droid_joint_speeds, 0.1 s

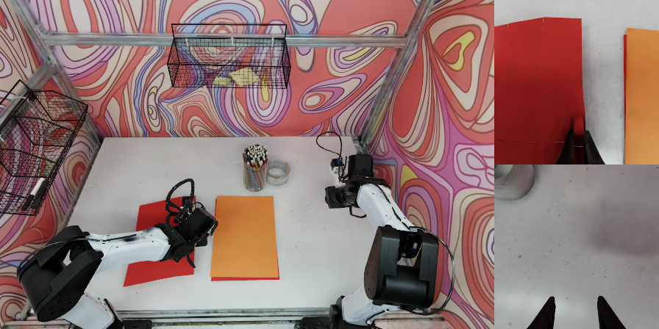R joints -9 89 61 -36 -8 -15, 362 -342 116, 45 6 -89, 12 -99 -1, 41. L joints -47 92 43 -15 -28 -44, 288 116 50, 61 5 -79, 9 -100 1, 8. Camera -131 -46 894, 63 -2 -77, -2 -100 1

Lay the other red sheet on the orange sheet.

[0.00, 0.00, 0.00, 0.00, 0.00, 0.00, 0.54, 0.02, 0.03, -0.04, 0.00, 0.01, 0.02, 1.00]
